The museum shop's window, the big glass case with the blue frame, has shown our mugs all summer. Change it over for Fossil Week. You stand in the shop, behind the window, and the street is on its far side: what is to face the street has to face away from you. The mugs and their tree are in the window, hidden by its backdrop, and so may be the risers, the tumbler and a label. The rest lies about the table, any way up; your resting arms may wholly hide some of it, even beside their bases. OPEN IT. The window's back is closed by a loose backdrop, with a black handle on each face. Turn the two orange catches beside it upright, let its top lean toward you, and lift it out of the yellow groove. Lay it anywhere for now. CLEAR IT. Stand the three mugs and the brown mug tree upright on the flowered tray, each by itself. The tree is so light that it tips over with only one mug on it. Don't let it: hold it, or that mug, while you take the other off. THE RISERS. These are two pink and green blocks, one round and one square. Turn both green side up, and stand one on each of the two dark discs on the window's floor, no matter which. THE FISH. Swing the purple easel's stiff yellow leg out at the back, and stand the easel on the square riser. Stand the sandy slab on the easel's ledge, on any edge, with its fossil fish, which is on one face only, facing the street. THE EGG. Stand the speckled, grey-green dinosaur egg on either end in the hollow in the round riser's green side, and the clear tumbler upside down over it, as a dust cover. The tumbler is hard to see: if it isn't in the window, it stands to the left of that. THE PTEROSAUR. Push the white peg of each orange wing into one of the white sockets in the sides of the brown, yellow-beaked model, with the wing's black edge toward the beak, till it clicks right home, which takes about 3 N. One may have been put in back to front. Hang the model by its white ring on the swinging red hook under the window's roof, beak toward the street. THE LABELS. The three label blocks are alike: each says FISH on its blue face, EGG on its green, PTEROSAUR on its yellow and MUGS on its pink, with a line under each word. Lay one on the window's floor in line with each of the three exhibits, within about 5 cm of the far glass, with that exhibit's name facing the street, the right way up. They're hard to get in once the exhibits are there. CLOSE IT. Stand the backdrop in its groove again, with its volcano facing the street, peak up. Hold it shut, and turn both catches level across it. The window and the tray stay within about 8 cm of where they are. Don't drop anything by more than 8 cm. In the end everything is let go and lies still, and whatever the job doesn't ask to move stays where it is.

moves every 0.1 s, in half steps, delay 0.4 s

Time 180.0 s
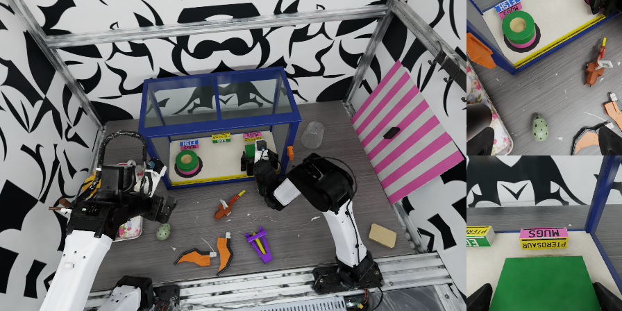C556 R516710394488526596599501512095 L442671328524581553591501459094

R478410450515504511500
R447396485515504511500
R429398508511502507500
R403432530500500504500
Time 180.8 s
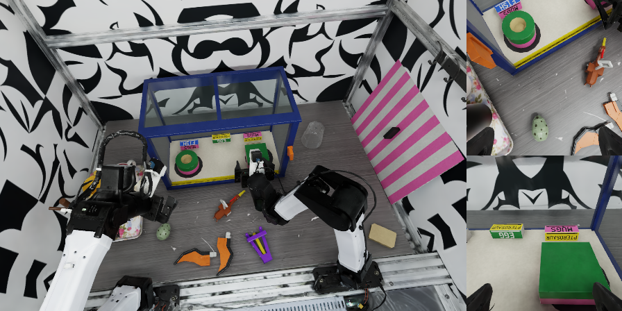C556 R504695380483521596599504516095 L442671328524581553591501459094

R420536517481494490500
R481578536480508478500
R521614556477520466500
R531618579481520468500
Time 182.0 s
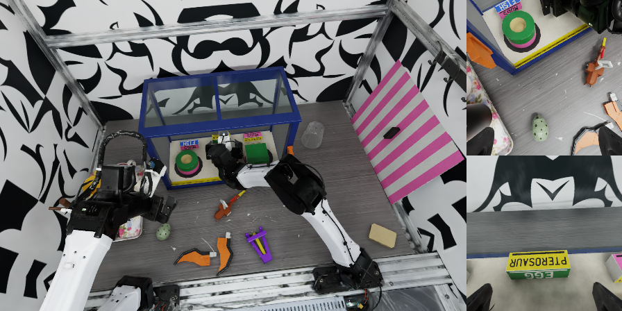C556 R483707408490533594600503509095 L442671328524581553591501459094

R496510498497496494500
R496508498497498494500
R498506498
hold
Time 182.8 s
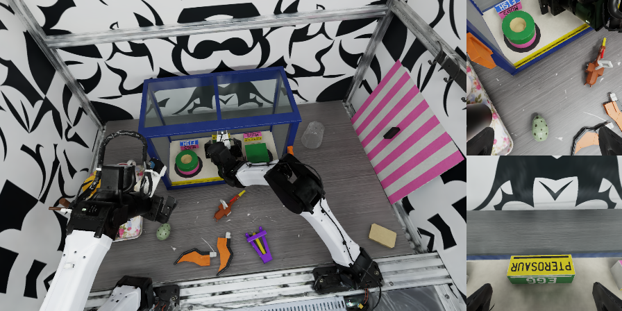C556 R482709408489536593599500512095 L442671328524581553591501459094

R497500506
R495504514
R494510528502500500500
R495516538
R498518542
R501518540500498500500
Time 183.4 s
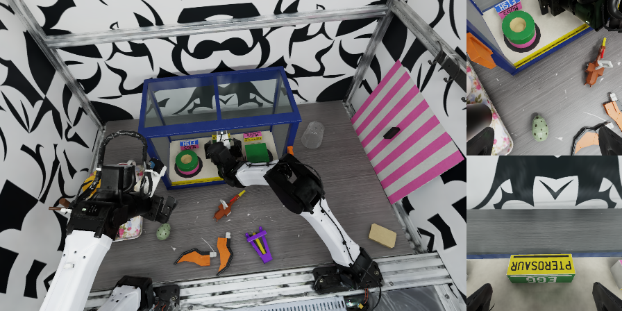C556 R482709408489535593599500512095 L442671328524581553591501459094

R509512537
R511508531
R510506525
R512506525
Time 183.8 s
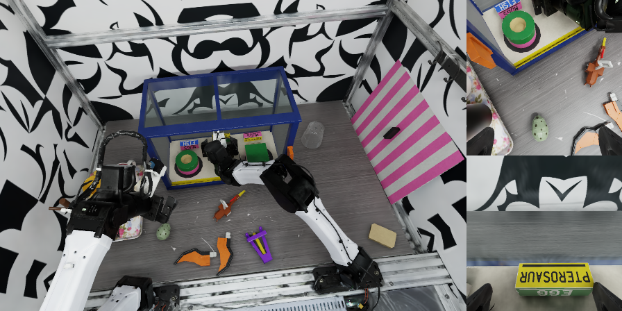C556 R478711413488534593599500513095 L442671328524581553591501459094

R512506525
R512506525
R512504525
R512506525
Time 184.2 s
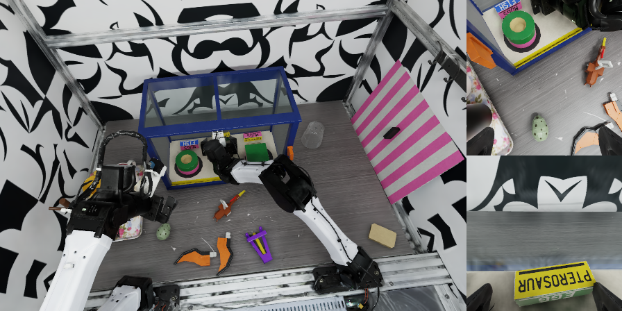C556 R478711413490535593599498511095 L442671328524581553591501459094

R512504525
R512506525
R512504525
R512504525
R512504525
R512504525
R512504525
R512504525502498504460
R512504525502498504460
R508504525501496506460
R510504523499496506460
R516506525499498506460
R518506524499500506472
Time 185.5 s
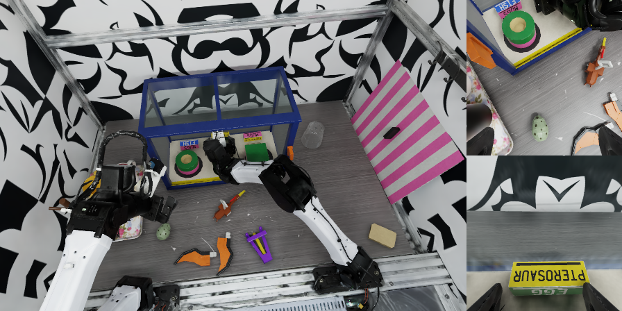C556 R478712413491534593599497511057 L442671328524581553591501459094

R522504522499500506488
R500500500500500500500
hold
hold
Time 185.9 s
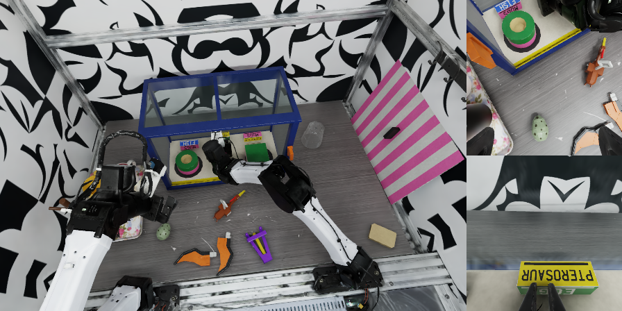C556 R477712413489534593599497513000 L442671328524581553591501459094

hold
R501498494500500500514
R499496488500500500508
R508492481500500502540
R520488474498504502540
R534486473498508502540
R536460477499510506540
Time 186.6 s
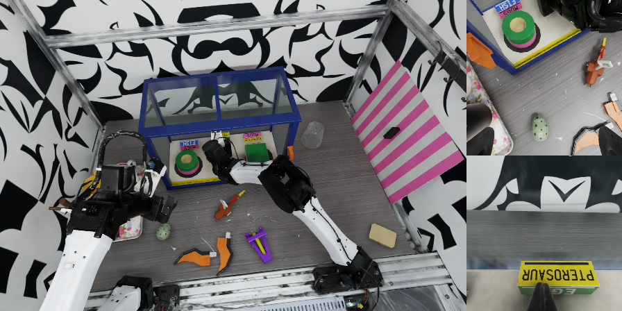C556 R476712413487535593599498514010 L442671328524581553591501459094

R524450482501508506540
R510450483503506506522
R501450484506504505506
R501452486506504505500
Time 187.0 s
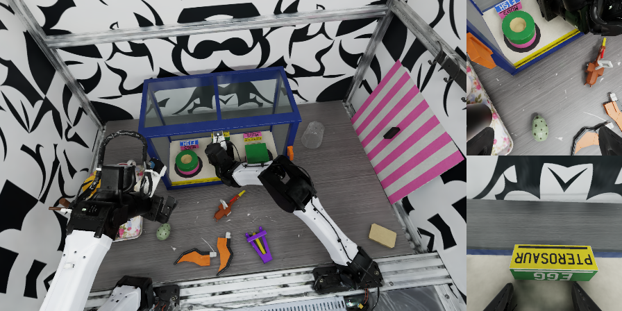C556 R480716411488538592599497514073 L442671328524581553591501459094

R501450486506504505500
R501450486506504505500
R501452490506504505500
R502460496506506505500
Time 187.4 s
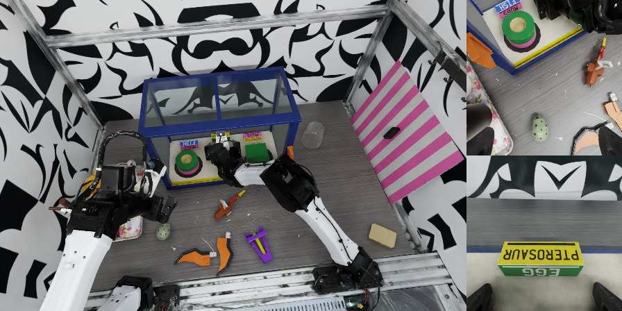C556 R481716410489538592599498513095 L442671328524581553591501459094

R500478496
R501500494
R499510494
R498510496
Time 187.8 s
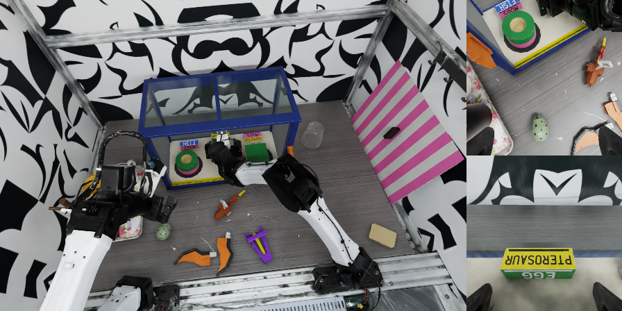C556 R482710410489536593599500512095 L442671328524581553591501459094

R500510498
R502510500
R502510500
R500510500
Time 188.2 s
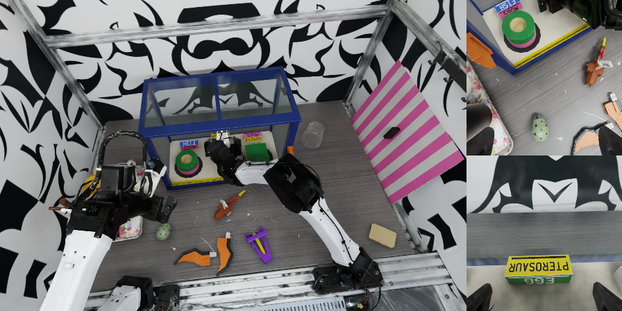C556 R482708410490535593599500511095 L442671328524581553591501459094

R500508500
R500508500
R500508500
R500506500
R500506500
R500508504
R499510508
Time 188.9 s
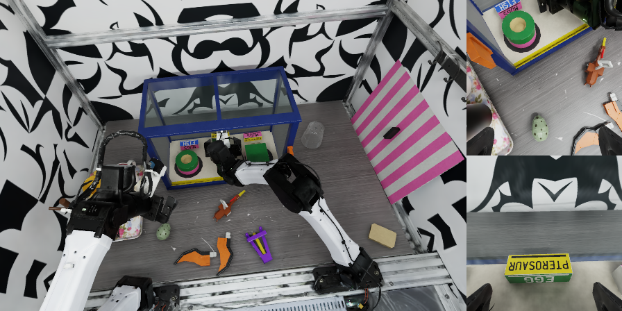C556 R482709410490535593599500510095 L442671328524581553591501459094

R497512514
R496516522
R494518528
R493522530
R493524532
R497522534498496498500
R499522534
R497520530
R496518524
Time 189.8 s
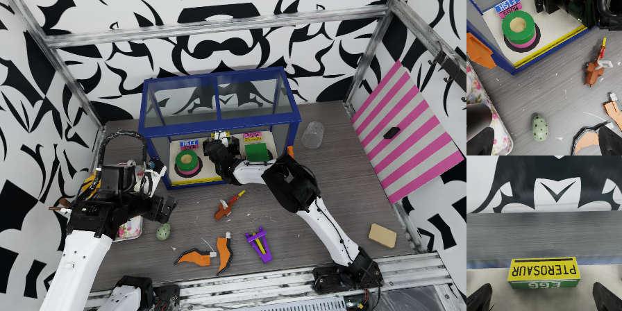C556 R480710412490535593599501510095 L442671328524581553591501459094

R494518518
R497516514
R499514512
R499512512
